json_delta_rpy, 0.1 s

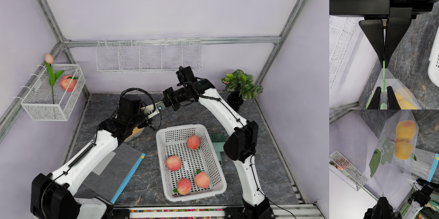R 415 79 263, 2 85 -52, -62 -40 -68, 2. L 379 121 272, 79 -34 -52, -62 -39 -68, 7. Camera -125 53 875, 64 -1 -77, -2 -100 -1

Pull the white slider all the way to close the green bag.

{"right": {"grip": 0.00}, "left": {"position": {"x": -8.7, "y": 13.4, "z": 0.2}, "grip": 0.00}}
